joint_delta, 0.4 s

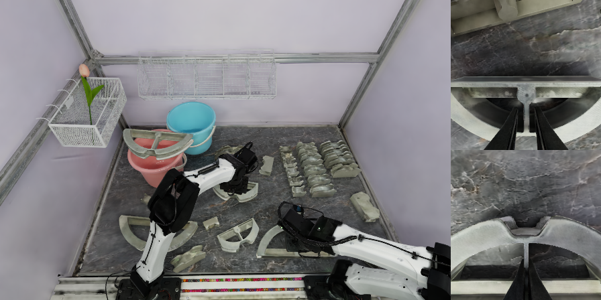R joints 50 62 29 -47 13 50, 141 -191 29, 28 -1 -96, -2 -100 0, 5. L joints -43 123 94 -49 -8 -29, 354 16 32, 24 -4 -97, -20 -98 -1, 25. Camera -122 62 864, 64 -1 -77, -1 -100 0

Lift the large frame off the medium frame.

R501500500500501501495 L499500504501501498499
